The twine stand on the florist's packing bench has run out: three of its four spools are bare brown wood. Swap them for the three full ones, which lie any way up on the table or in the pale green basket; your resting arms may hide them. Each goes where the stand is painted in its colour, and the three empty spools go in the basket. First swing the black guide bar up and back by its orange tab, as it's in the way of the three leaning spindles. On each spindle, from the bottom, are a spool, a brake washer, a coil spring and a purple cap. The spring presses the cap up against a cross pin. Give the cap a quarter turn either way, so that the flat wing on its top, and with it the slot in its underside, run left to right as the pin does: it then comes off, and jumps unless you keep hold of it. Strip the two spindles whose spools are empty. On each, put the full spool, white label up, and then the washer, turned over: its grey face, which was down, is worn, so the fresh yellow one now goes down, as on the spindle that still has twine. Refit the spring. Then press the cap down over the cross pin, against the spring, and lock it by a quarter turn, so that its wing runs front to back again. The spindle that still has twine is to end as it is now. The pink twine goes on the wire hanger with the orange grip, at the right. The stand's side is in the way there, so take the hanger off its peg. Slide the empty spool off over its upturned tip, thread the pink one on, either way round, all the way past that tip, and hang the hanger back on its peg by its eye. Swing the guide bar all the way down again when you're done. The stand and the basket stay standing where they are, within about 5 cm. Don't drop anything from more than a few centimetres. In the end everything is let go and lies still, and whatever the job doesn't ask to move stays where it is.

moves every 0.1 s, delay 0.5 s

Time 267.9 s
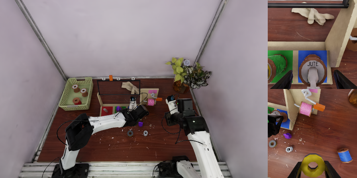C551 R547672337485581557596500526039 L497702366499566575600499502073

L499513501498501502500
L499511499497501502500
L499510499497501502500
L498509499497501502500
L498509499497501502500
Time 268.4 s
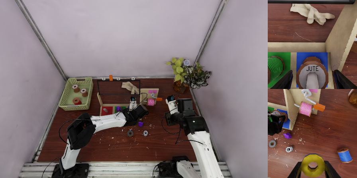C551 R547672337485581557596500526039 L497705368499566575600499501073

L498508499498500502500
L498507499
L499504499
hold
hold
hold
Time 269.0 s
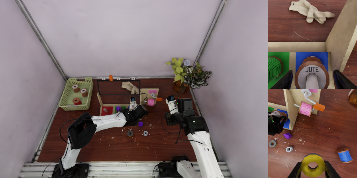C551 R547672337485581557596500526039 L497706368500566575600499501073

hold
L501498501
L501498501
L501498501
L501498501
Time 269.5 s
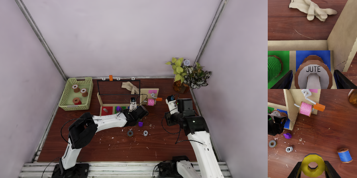C551 R547672337485581557596500526039 L497708368499567574600501501073

L501498501
L501498501
L501500502
L500502502
L500505503
L499506504
L500505504
L500503503
L500501502500501499460
L501501501500501499460
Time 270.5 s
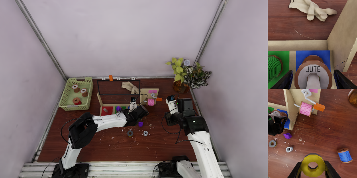C551 R547672337485581557596500526039 L497708368498567574600501501073

L500501501500501500460
L499501501500500500460
L499501501500500500460
L500501500500500500460
L501498499
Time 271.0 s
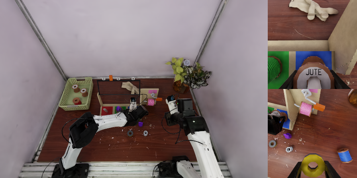C551 R547672337485581557596500526039 L497709369498567574600501501054

L503494497500501500490
L503488494
L502482492
L502476490
L501470490
L501464488
L500461487
L500460487
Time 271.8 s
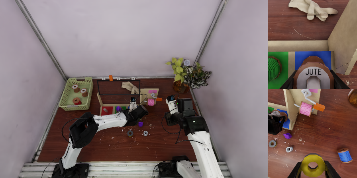C551 R547672337485581557596500526039 L497709369498568574600501501053

L500461487
L500461487
L499461487
L499460487
L499460487502499498490
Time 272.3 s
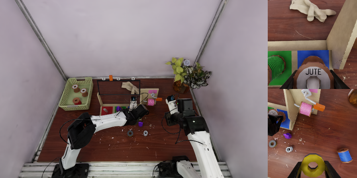C551 R547672337485581557596500526039 L497704367498568573600503500053

L499461487502499498490
L499463487502499498490
L499469490502499498490
L499474492502499497490
L499478494502499497490
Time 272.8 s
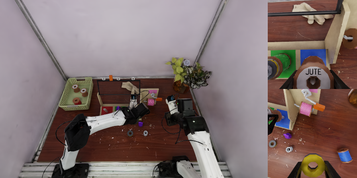C551 R547672337485581557596500526039 L497696364498569573600503500053

L499480495503499497490
L500479495503499497490
L500479495503499497490
L500481496503499497490
L499486499502499498490
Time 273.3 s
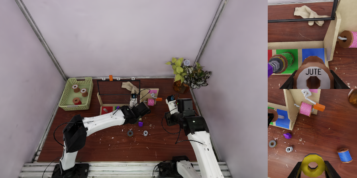C551 R547672337485581557596500526039 L497691362498569572600504500053

L500493500
L499499501
L499503500
L499504500
L499504500
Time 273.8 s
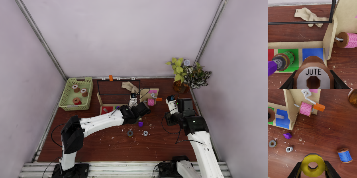C551 R547672337485581557596500526039 L497687360499568573600501500053

L500504500
L500504500
L500504500
L500504500
L499504500
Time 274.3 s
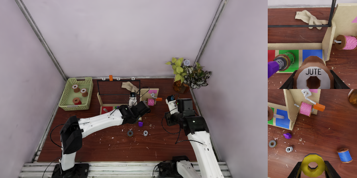C551 R547672337485581557596500526039 L497685361499567574600500501053

L500503500
L499495497
L498487493
L488475493
L479463494
L465449495
L457440494500502498490
L448442496
L445450496497504501490
L451466498496505503490
L457478501495507503490
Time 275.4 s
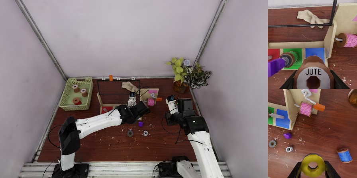C551 R547672337485581557596500526039 L494681358498568573600502500053

L461486504494507503490
L463493508494508503490
L465494512495508502490
L465496513496509501490
L468498517497509500490
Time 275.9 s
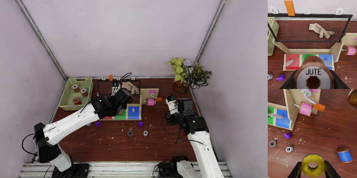C551 R547672337485581557596500526039 L475657359500565576600499501053

L471499520497510499490
L474499523499510498490
L488498516500510497490
L489498516500510496490
L486496520501510496490
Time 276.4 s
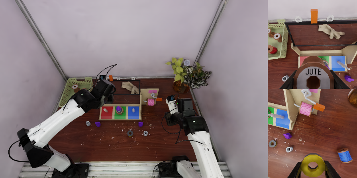C551 R547672337485581557596500526039 L456653364498569572600503500053

L479497525501510496490
L485496520502508496490
L488498521502509497490
L488500524501510497490
L481501529501510497490
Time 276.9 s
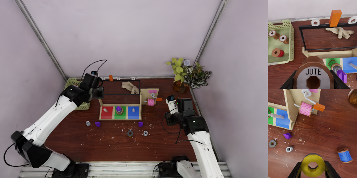C551 R547672337485581557596500526039 L443655372499573569600504496053

L486498525502508497490
L488494525503509496490
L487492527504510496490
L481493533504510496490
L485495526504507497490
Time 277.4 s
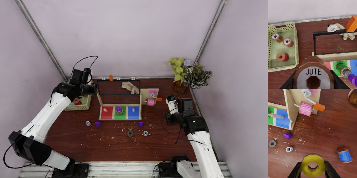C551 R547672337485581557596500526039 L431656379501574567600504494053

L488498526504508497490
L488498528504509497490
L482499536504510496490
L485498529504508496490
L488502529504508497490
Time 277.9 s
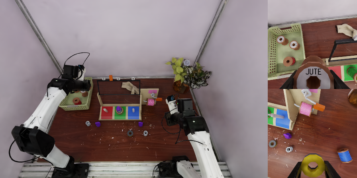C551 R547672337485581557596500526039 L419658387502575566600504492053

L491504530504509497490
L487506537505509497490
L490504529505507497490
L489508529505507497490
L493508532505507497490
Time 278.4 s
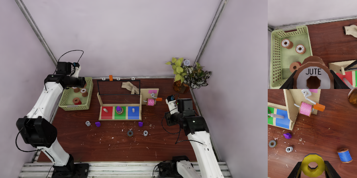C551 R547672337485581557596500526039 L409662396504577564599503490053

L490512540506508496490
L493509531505506496490
L493513529505506497490
L495512531505506497490
L494515539506507497490
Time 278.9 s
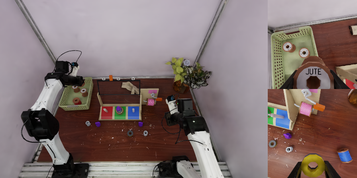C551 R547672337485581557596500526039 L402668404506578563599503486053

L495511531506506497490
L494515529505506497490
L494515531505506497490
L493518539506506497490
L495515530505506496490
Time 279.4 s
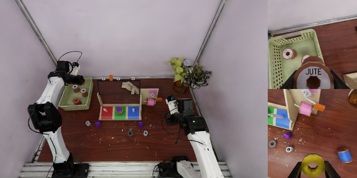C551 R547672337485581557596500526039 L398676414508578562599503484053

L495519526504506496490
L495519527504506496490
L495518530505506497490
L497529523504505497490
L500537513502505496490
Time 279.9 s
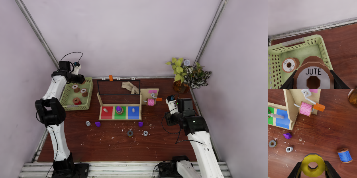C551 R547672337485581557596500526039 L393686425509578562598503483053

L502527509503505496490
L502525510504505496490
L502523510505504496490
L503524509504504497490
L503524508504504497490
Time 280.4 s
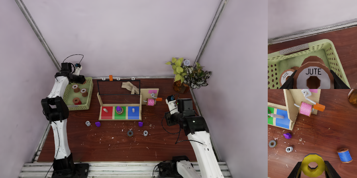C551 R547672337485581557596500526039 L390696433509578562598503481053

L502515508504504497490
L503513508504504497490
L503512507504504497490
L503514506504504496490
L503517505503504496490
